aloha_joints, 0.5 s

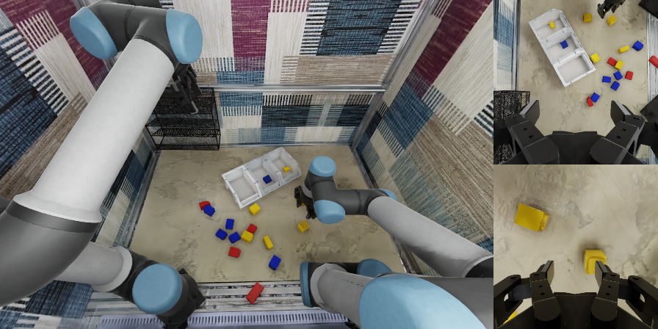R joints -236 -106 146 -129 -90 59, 287 -183 97, -1 0 -100, -87 -49 1, 51. L joints -155 -96 75 -75 -105 67, 439 199 520, 0 -28 -96, -100 0 0, 85. Camera -106 57 884, 63 -1 -77, -2 -100 -1
[-2.700, -1.677, 1.311, -1.314, -1.831, 1.162, 1.00, -4.127, -1.857, 2.540, -2.248, -1.573, 1.023, 0.60]

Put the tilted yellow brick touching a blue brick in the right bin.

[-2.700, -1.677, 1.311, -1.314, -1.831, 1.162, 1.00, -4.155, -1.966, 2.649, -2.250, -1.573, 0.995, 0.60]
